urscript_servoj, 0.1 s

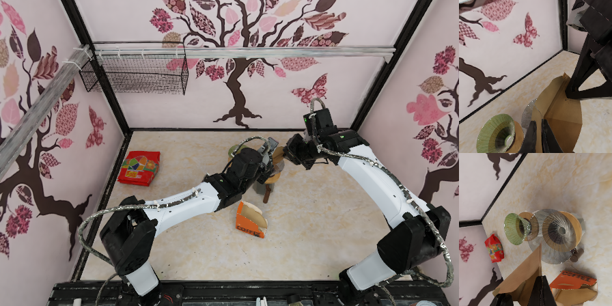R joints 20 90 88 -52 -12 57, 371 -135 260, 49 40 -78, -39 -70 -60, 1. L joints -51 95 70 7 -16 9, 359 -64 269, 80 -53 -30, -60 -76 -24, 4. Camera -152 57 885, 65 0 -76, 0 -100 0
servoj([0.3455, 1.5645, 1.5425, -0.9026, -0.2126, 0.9976]) # right
rq_move(253) # right
servoj([-0.8926, 1.6513, 1.2227, 0.1145, -0.2833, 0.1600]) # left
rq_move(244) # left

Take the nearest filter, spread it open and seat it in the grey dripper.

servoj([0.3471, 1.5633, 1.5412, -0.9046, -0.2141, 0.9961]) # right
rq_move(255) # right
servoj([-0.8905, 1.6533, 1.2249, 0.0672, -0.2676, 0.1279]) # left
rq_move(255) # left
